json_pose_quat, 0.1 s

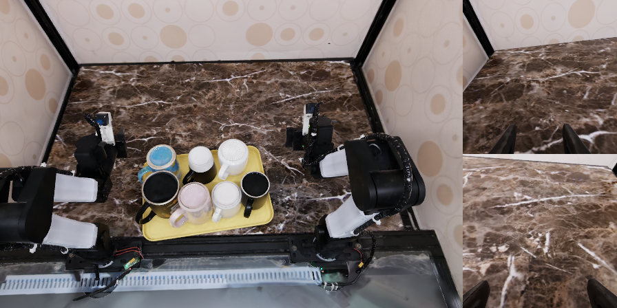R 372 -294 52, 86 -4 -51, -1 -100 6, 93. L 352 311 96, 96 6 -29, 3 -99 -13, 45. Camera -167 -45 821, 51 -1 -86, -3 -100 -1
{"right": {"position": [0.372, -0.294, 0.052], "rotation": [0.031, 0.870, 0.010, 0.492], "gripper": 0.093}, "left": {"position": [0.352, 0.311, 0.096], "rotation": [0.061, -0.802, 0.028, -0.593], "gripper": 0.045}}

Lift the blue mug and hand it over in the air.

{"left": {"position": [0.323, 0.298, 0.088], "rotation": [0.038, -0.845, 0.115, -0.521], "gripper": 0.044}}
